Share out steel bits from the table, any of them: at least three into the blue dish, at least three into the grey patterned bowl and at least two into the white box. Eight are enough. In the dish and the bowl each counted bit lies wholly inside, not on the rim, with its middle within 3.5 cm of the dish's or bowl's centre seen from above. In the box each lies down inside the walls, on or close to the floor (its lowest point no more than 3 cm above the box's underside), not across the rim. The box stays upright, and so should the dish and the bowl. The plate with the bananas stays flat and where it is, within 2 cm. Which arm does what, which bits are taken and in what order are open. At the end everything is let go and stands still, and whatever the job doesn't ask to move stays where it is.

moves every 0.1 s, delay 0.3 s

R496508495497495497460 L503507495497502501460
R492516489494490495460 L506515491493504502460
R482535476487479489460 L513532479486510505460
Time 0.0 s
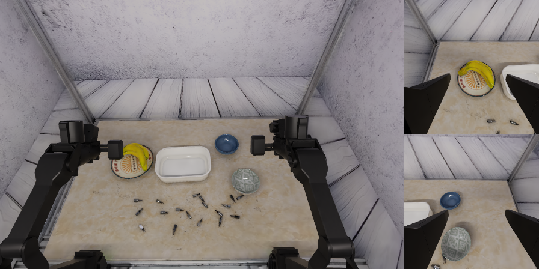C550 R565652373498563578600499503086 L416658372501566575600499499086

R475549467482470484477 L518544471480514507477
R471558461479465482500 L522554465476516508500
R471559460479465482500 L522557463475516509500
R471560460479465482500 L522559463476517508500
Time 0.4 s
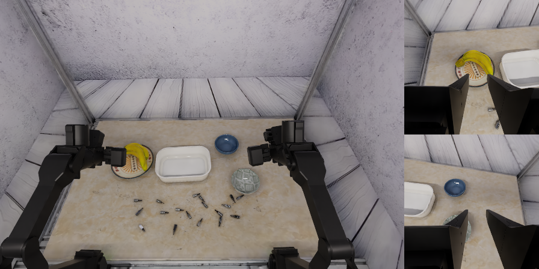C550 R560662367490573568597491524027 L420667366504576565599503490027

R472561460480465482500 L521559464476517508500
R474562462480466482500 L521559466476516508500
R474563463480467483500 L521560466477515508500
R477558468483472486500 L516554472482512507500
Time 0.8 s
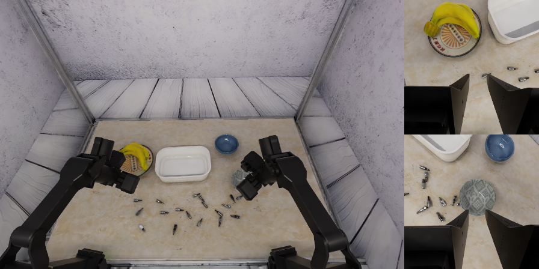C550 R546688348484594531564486576025 L430692349506595530592506462026

R481553473486476488500 L513548478486510505500
R489538484492486493500 L507533488492506503500
R495525492496493496500 L504521494496503501500
R499511498 L502509499
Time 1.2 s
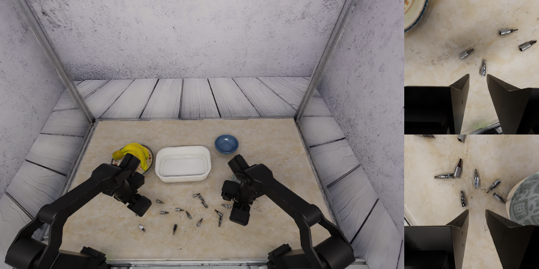C550 R538709336496600505530496595025 L436712338500600505584502446026

R499504500 L501503500
hold
hold
hold
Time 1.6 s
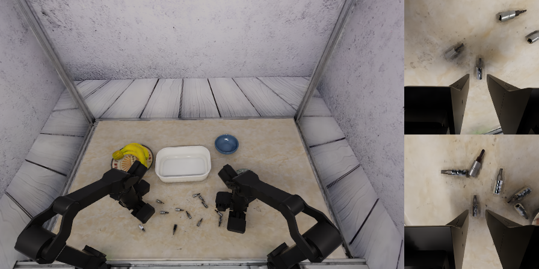C550 R536718332501600499520501598025 L437719335498600499582501443026

hold
R502506500 L501505499500501500500
R503512499500499500500 L501512498500502500500
R503516498 L501514498
R502514499 L501513499500502500500
R501508500500499500475 L501507500500501500474
R501502500500499500475 L500502500500500500474
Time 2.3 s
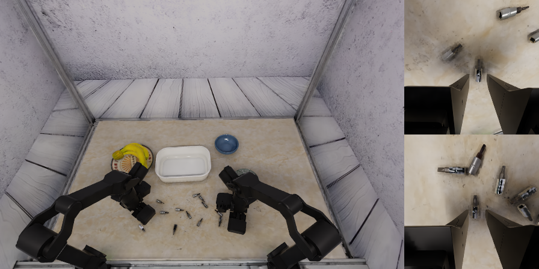C550 R537721332500600499520500598025 L437722335498600499581501442026

R500500500500500500489 L500500500500500500489
R500500500500500500492 L500500500500500500492
R500500500500500500492 L500500500500500500492
R500500500500500500492 L500500500500500500492
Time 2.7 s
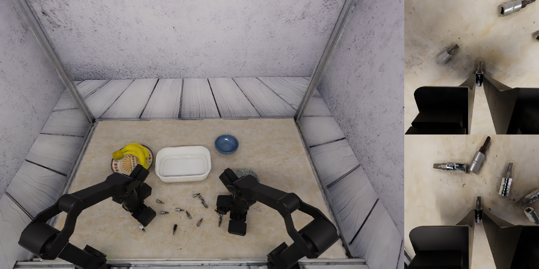C550 R537724332501600499518501598008 L437724335498600499580501440009

R500494500 L502490502
R501489501 L503482503
R503476507501502500492 L514467515502498498492
R505467512501504500492 L524457526503495497492
R509461523500507500492 L536457540506493495492
R512460531500510500492 L542465545506493495492
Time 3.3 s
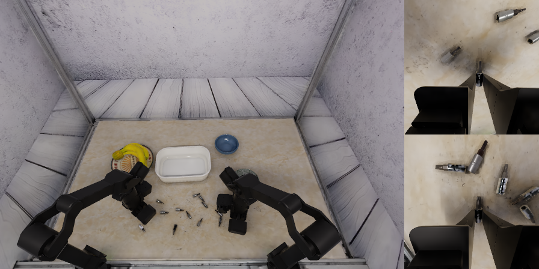C550 R537721332500600500519500598008 L439719336499600499580501441008

R515467540500513501492 L546475549506492494492
R516475544500514501492 L547482551506492494492
R516492542500513500492 L547492553506492494492
R514503539501512500492 L548498553506492494492
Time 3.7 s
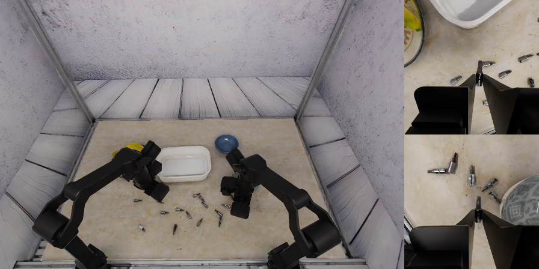C550 R541706343501600500530500595008 L453705353504600507585500448008

R511522531500509500492 L546512551506492494492
R508533526500507500492 L545524549506492494492
R505536514500504500492 L532536536505494496492
R503531507 L521542524503496498492
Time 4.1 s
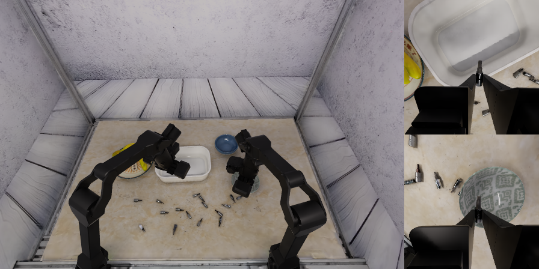C550 R547704359500600500546500589008 L473703374511598516591497458008

R501521503 L510533512
R500513501 L504522505
R500506500500501500514 L501509501501500499514
R500503500500501500511 L499504500500500500511
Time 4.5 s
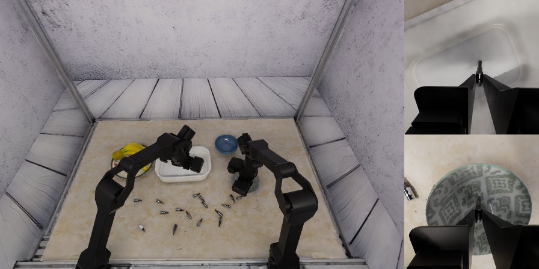C550 R549717364500600500551500586008 L484718387514597522593495464008

R500501500500500500510 L500501500500500500510
hold
hold
hold
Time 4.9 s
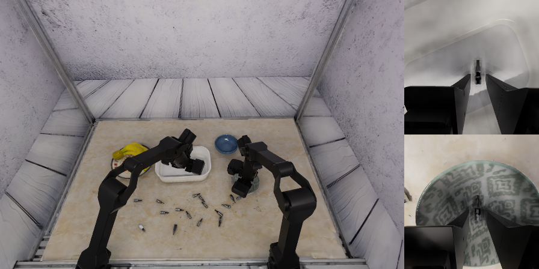C550 R549719364500600500551499586020 L484722387514596523593495465020

hold
R499492499500500500507 L499490499500500500508
R499485499500500500507 L499481498500501501508
R494468495 L492463489500513503500
R490456489500501500500 L485450479499523505500
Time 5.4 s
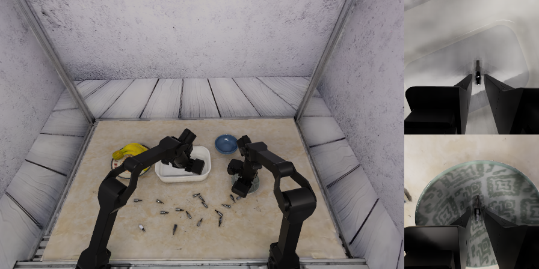C550 R549719365500600501551499586022 L484721387514596522593495465022

R478458479500503501500 L477459465499538508500
R469468468499504501500 L472474458499547510500
R459488461499505501500 L469495453498553512500
R456503457499506501500 L469504454498552512500
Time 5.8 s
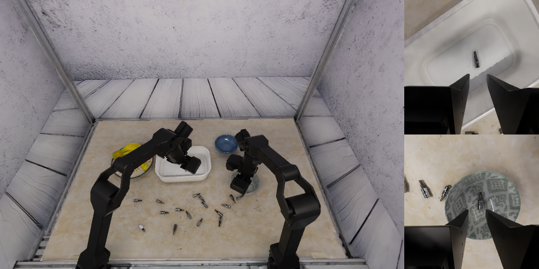C550 R545704360501600500552500585026 L479704380514597517580499440026

R458521458499505500500 L468517454499552512500
R460531463500505501500 L468525454499552512500
R472536473500504501500 L473535462498544510500
R481535482 L479540470499535508500
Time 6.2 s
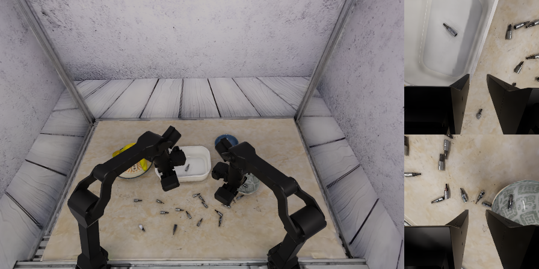C550 R528704344501600499558500581026 L466704360507600504517503402026

R491527492 L488532484500520504500
R496519497 L495522493500509501500
R499508500 L500510499
R499502500 L500504500
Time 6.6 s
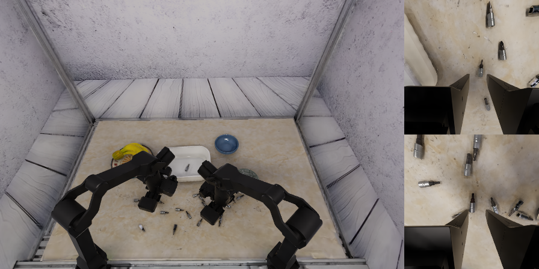C550 R520716336501600500561500579026 L457716348499600500470499405026

hold
hold
hold
hold
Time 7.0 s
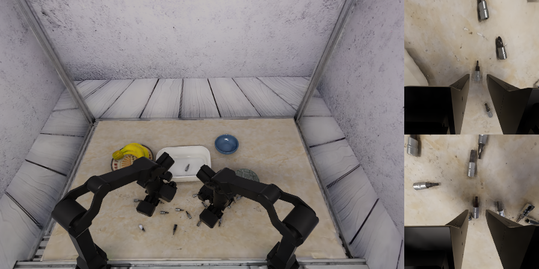C550 R520719335501600500561500579026 L456720347498600500466500406026

R500509499500498500500 L500508501500499500500
R501517499500495499500 L499516501500497500500
R501513499500496499474 L499513501500497500474
R501504500500498500474 L499504500500499500474
R500500500500500500489 L500499500500500500489
R500499500500500500492 L500500500500500500493
R501500500500500500492 L500499501500500500493
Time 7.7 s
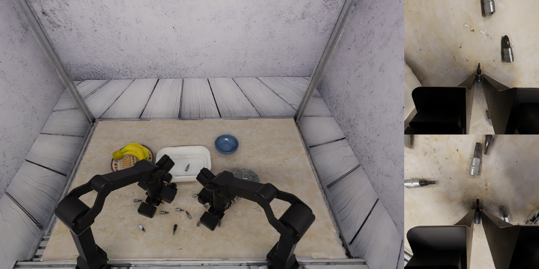C550 R520724335501600499557500582009 L456724348498600500468500405009

R500500500500500500492 L500500500500500500493
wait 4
R502491501 L500490501
R503481504 L501480502
R516465516 L507460514502495498493
R527454527500501500492 L511447525504490496493
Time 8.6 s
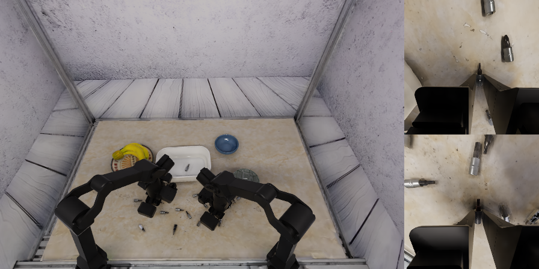C550 R520723335501600500557500582008 L456724348498600500468500405008

R539457540 L519449544507482492493
R545467546501502500492 L524461555508478491493
R549486550 L528483563508475490493
R549500550501502499492 L529498566508474489493
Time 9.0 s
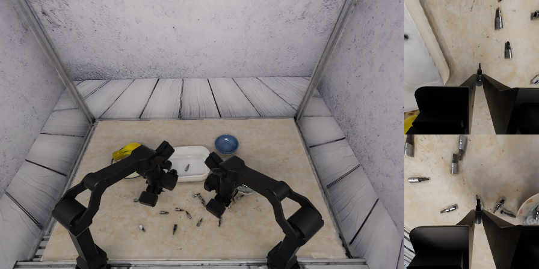C550 R527709343501600499559500581008 L460708356502600504478505403008

R537523538 L523521554507479491493
R524537526 L517534540506485494493
R510534512 L510533520502493497493
R504523505 L504523508
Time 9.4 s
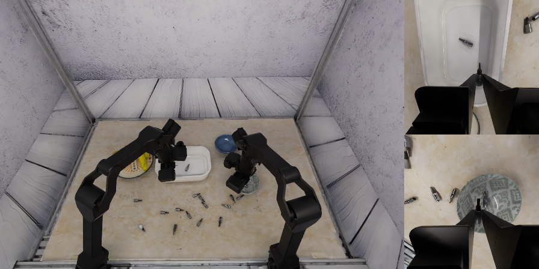C550 R546705362500600500560500580008 L471703380511598518513517402008

R500511502500500500514 L501511502500500500514
R500504499499500500511 L500504500500500500512
R500500500500500500510 L500501500500500500511
hold
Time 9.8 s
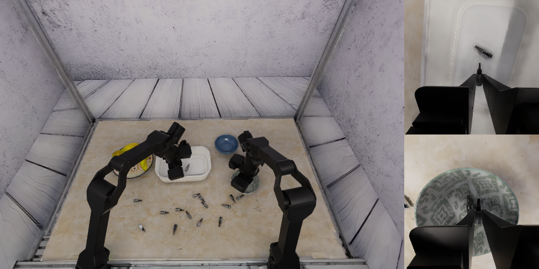C550 R550717367501600500560499580009 L474715388513596523523519405008

hold
hold
hold
R499493499500500500507 L498492498500498499507
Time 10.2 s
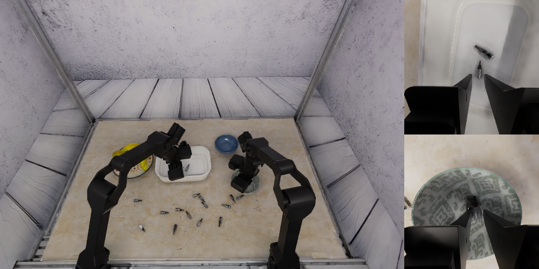C550 R550717367501600500560500580018 L474715388513596523523519405019

R498484499500500500507 L495484497500496499507
R489470494 L480472488500487497540
R479460488500501500500 L468463480500479494540
R462467479500502501500 L456460473500471492540
R450479472 L452461470500468491525
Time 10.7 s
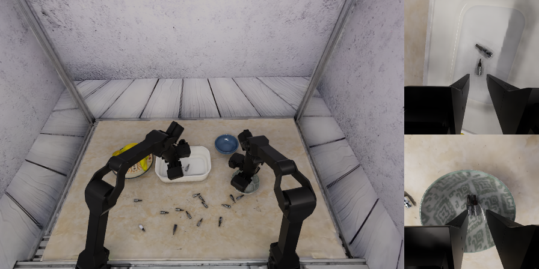C550 R549713367501600500560499580026 L472711386513596523528519406033

R443495468500502501500 L450464468500466491512
R442505468500503501500 L449466468500466491500
R445519470 L448468467499465491500
R447526471499502501500 L447468467499465491500
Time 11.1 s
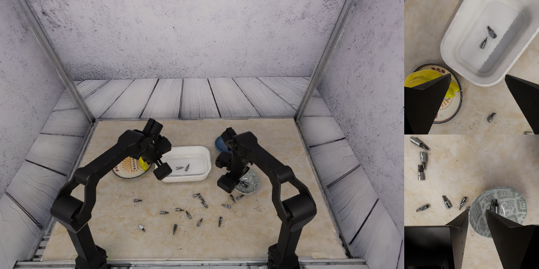C550 R533702358501600500561500579026 L456695376513595530564515425084

R460533478 L454473470500469492500
R471534485500501500500 L459477474500473493500
R486528493 L473485483500482495500
R494519497 L483491489500488497500
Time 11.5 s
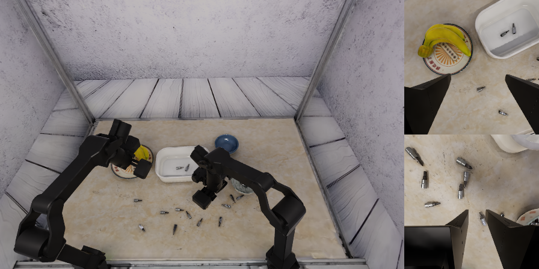C550 R512709346501600500564500577026 L436681364508593535593506464085

R499509500 L494496495500495498500
R500503500 L498498498
hold
hold
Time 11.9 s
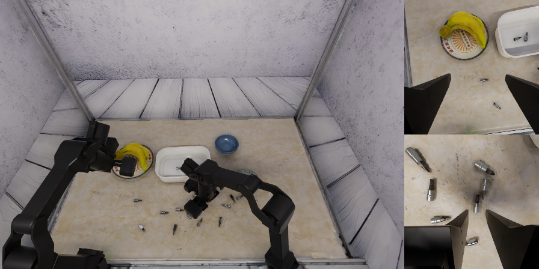C550 R506719343501600500565500576026 L426675358504593537599501487085

hold
R499509502500502500500
R499518503499503500500
R500513502499502500474
R500504501500501500474
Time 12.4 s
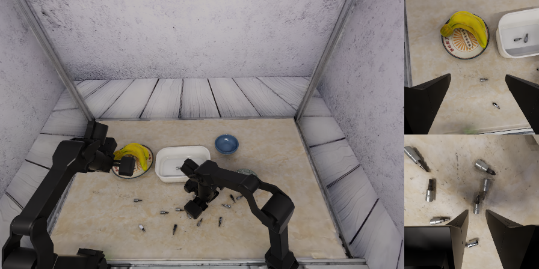C550 R506720343501600500565500576026 L425675358504593537599500488085

R500499501500500500489
R500500500500500500492
R499499500500500500492
R500500500500500500492
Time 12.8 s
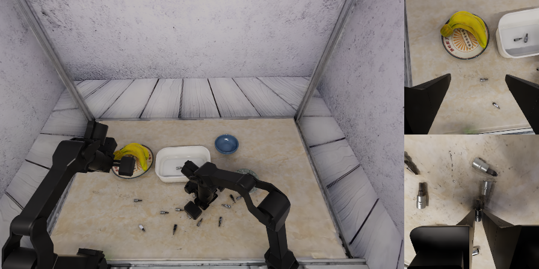C550 R506724343501600499566500575008 L425675358504593537599500488085

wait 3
R501492500
R503484501
R514468507
R526457512501501500492
R540456517
R548462520500502500492
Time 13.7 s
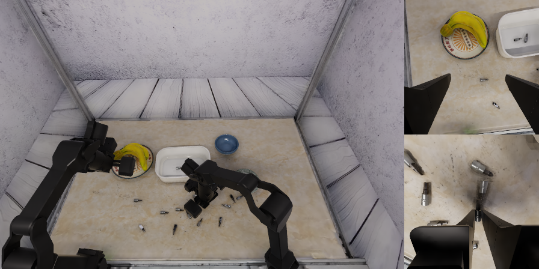C550 R508717344501600499567500574008 L425675358504593537599500488085

R555473524500502500492
R558482526501502500492
R554504524500502499492
R547519522
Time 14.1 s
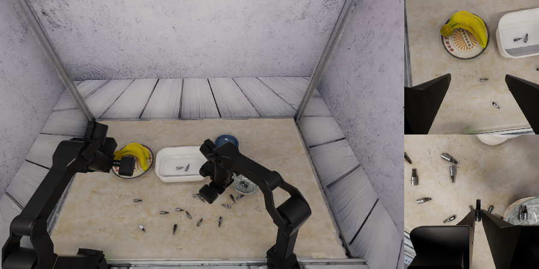C550 R526702353501600499569500572008 L425675358504593537599500488085

R530534514
R517540508
R506532503
R503520502
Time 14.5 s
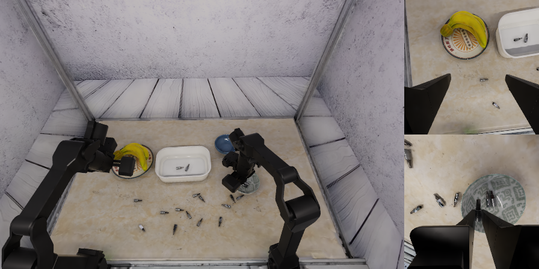C550 R544706360501600499570500571008 L425675358504593537599500488085

R500509501501500500514
R500504499500501500511
R500501500500501500510
hold
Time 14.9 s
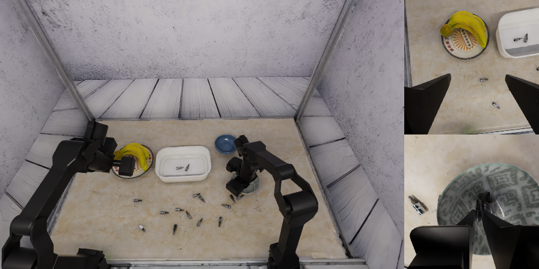C550 R547717362501600499570500571008 L425675358504593537599500488085

hold
hold
hold
hold
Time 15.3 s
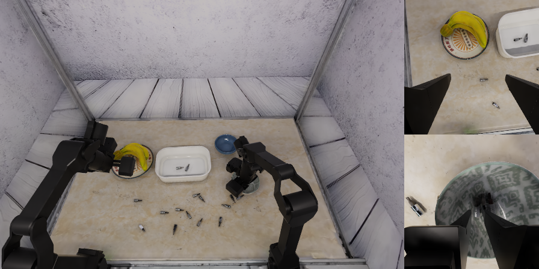C550 R547717362501600500571500571018 L425675358504593537599500488085

R499491500500500500508
R499483500500500500508
R490467497
R482455495
R462459491500502501500
R449471488500503501500
